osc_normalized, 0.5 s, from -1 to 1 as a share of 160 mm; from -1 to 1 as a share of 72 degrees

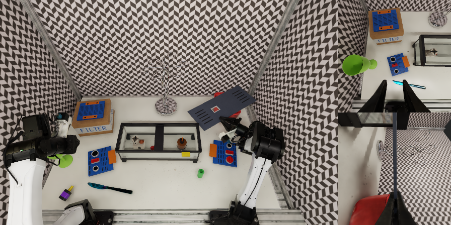R 462 -319 114, 63 78 1, -2 1 100, 5. L 237 348 265, 57 0 -82, 1 -100 0, 30. Camera -119 -37 889, 63 0 -78, 0 -100 -1

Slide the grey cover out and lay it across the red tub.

[0.003, 0.003, -0.054, 0.002, -0.002, -0.002, 1.00, 0.000, 0.000, 0.000, 0.000, 0.000, 0.000, 0.37]
